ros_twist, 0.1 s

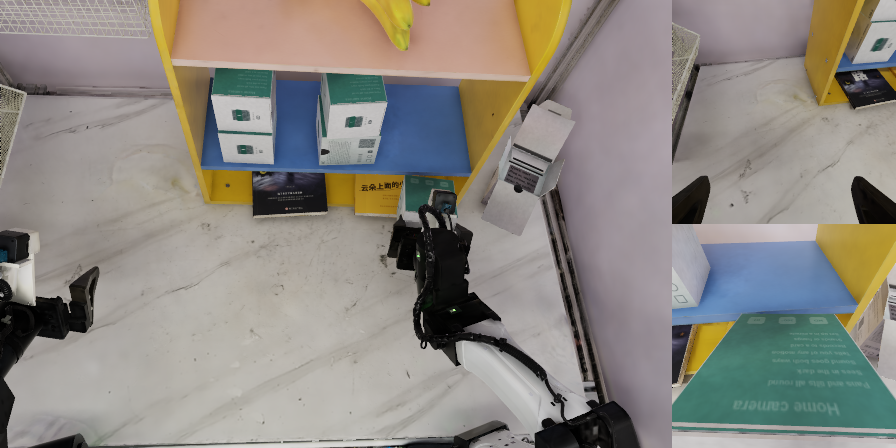R 376 -245 142, 88 -11 -47, -12 -99 1, 81. L 257 304 243, 87 -14 -48, -16 -99 0, 94. Camera -4 -15 950, 42 -8 -90, -3 -100 8

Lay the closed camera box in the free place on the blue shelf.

right_twist: {linear: {x: 0.017, y: 0.010, z: 0.046}, angular: {x: -0.01, y: -0.32, z: 0.13}}
right_gripper: {position: 0.068}
left_twist: {linear: {x: 0.000, y: 0.000, z: 0.000}, angular: {x: 0.00, y: 0.00, z: 0.00}}
left_gripper: {position: 0.094}
